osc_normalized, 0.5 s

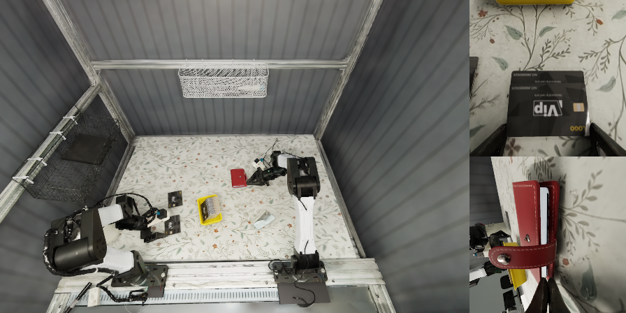R 403 -140 18, -10 87 -49, 5 -49 -87, 0. L 189 257 14, 15 -63 -76, -97 -22 0, 84. Camera -124 -59 886, 63 -1 -78, -2 -100 -1

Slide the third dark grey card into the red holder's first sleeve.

[-0.001, -0.001, -0.004, 0.000, 0.000, 0.000, 1.00, 0.000, 0.000, 0.000, 0.000, 0.000, 0.000, -0.63]
